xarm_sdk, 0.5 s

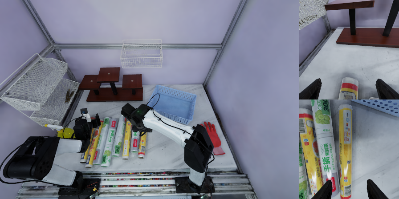R 271 -35 138, 30 -7 -95, -9 -100 5, 52. L 384 332 87, 91 24 -33, 22 -97 -10, 89. Camera -50 -61 793, 63 -1 -78, -2 -100 0
right.set_servo_cartesian([271.2, -35.3, 138.2, 177.2, -17.6, -4.2])
right.set_gripper_position(499)
left.set_servo_cartesian([383.6, 332.2, 87.3, -163.0, -69.8, -3.2])
left.set_gripper_position(850)

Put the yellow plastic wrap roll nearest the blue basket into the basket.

right.set_servo_cartesian([275.6, -29.1, 56.7, 179.6, -14.4, -5.5])
right.set_gripper_position(497)
left.set_servo_cartesian([383.8, 332.3, 87.5, -162.9, -69.8, -3.2])
